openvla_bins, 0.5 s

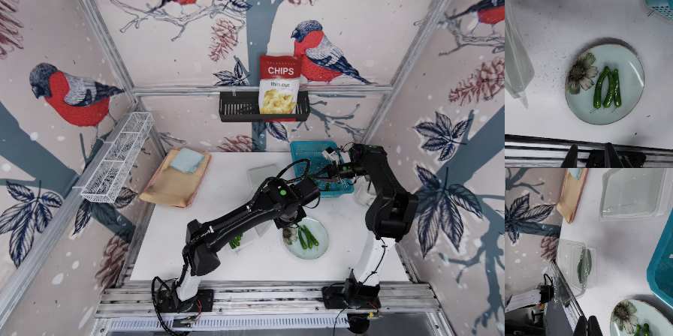R 264 37 843, -89 23 40, 46 37 81, 0. L 132 184 731, 21 44 87, 91 -41 -1, 21. Camera 898, 0 -64 -77

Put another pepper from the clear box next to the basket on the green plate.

128 128 128 128 128 128 0 71 127 127 134 112 134 59
